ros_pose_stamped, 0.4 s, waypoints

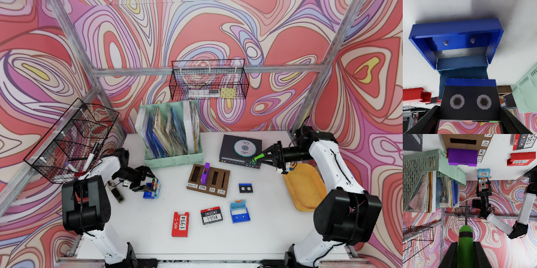R 335 -211 268, 18 88 -43, -98 19 -2, 15. L 328 278 85, 10 -57 -82, 99 -1 13, 65. Camera -89 3 843, 70 3 -71, 1 -100 -3
right_pose: {position: {x: 0.3347, y: -0.2110, z: 0.2681}, orientation: {x: -0.545, y: 0.648, z: 0.332, w: 0.417}}
right_gripper: {position: 0.0154}
left_pose: {position: {x: 0.3278, y: 0.2776, z: 0.0845}, orientation: {x: 0.691, y: 0.657, z: -0.166, w: 0.252}}
left_gripper: {position: 0.0651}

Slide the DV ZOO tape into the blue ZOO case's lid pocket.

right_pose: {position: {x: 0.3344, y: -0.2109, z: 0.2678}, orientation: {x: -0.544, y: 0.650, z: 0.334, w: 0.412}}
right_gripper: {position: 0.0000}
left_pose: {position: {x: 0.3221, y: 0.2758, z: 0.0718}, orientation: {x: 0.690, y: 0.664, z: -0.163, w: 0.237}}
left_gripper: {position: 0.0248}
